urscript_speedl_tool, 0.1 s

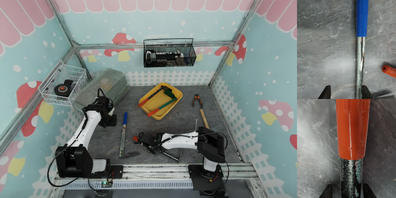R 30 863 259, -8 98 20, 45 -15 88, 37. L -241 743 377, 11 98 17, 99 -11 2, 39. Camera 882, 0 78 62, 100 0 0

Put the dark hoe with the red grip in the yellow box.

speedl(in_tool([0.000, 0.000, 0.000, 0.00, 0.00, 0.00]), a=5) # right
rq_move(157) # right
speedl(in_tool([0.000, 0.000, 0.000, 0.00, 0.00, 0.00]), a=5) # left
rq_move(148) # left
